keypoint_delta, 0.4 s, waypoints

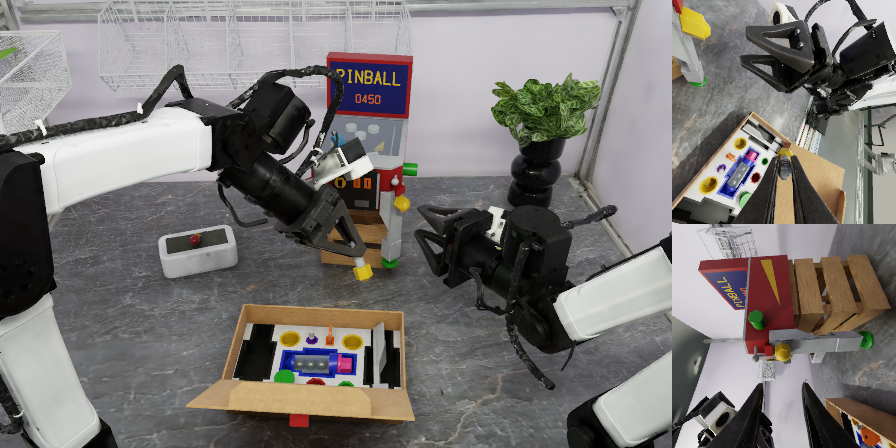R 127 485 676, -61 1 79, -5 100 -5, 40. L 19 455 582, 74 67 -6, 41 -53 -74, 12. Camera 678, 0 58 81, 100 0 0

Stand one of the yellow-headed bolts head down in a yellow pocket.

R489501519501495501506504506 L468530491475532541484510528
